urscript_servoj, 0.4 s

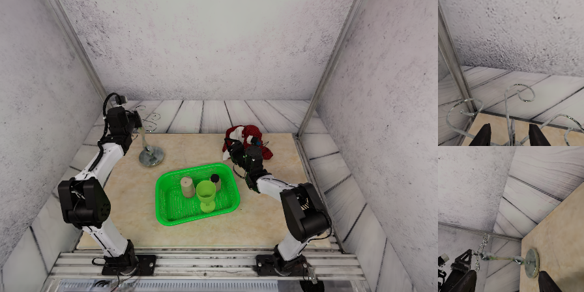R joints 22 94 50 40 -12 74, 452 -98 239, 84 53 -7, 8 -25 -96, 61. L joints 2 101 88 2 -9 -2, 559 358 341, 96 20 -18, 21 -98 0, 34. Camera -139 -59 888, 67 1 -75, 0 -100 -1
servoj([0.3797, 1.6448, 0.8700, 0.6908, -0.2117, 1.2977]) # right
rq_move(93) # right
servoj([0.0415, 1.7681, 1.5364, 0.0431, -0.1530, -0.0376]) # left
rq_move(165) # left

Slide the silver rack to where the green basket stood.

rq_move(94) # right
servoj([0.0456, 1.7991, 1.5576, 0.0716, -0.1329, -0.0298]) # left
rq_move(166) # left
